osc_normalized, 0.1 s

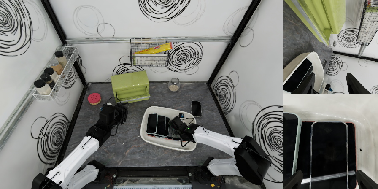R 241 -187 53, 47 -10 -88, -16 -99 3, 93. L 311 142 239, 81 -47 -36, 31 -18 93, 52. Camera -126 64 887, 64 -1 -77, -2 -100 0

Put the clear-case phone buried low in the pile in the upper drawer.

[0.003, 0.001, -0.019, 0.000, 0.000, 0.000, -1.00, 0.000, 0.000, 0.000, 0.000, 0.000, 0.000, -0.11]
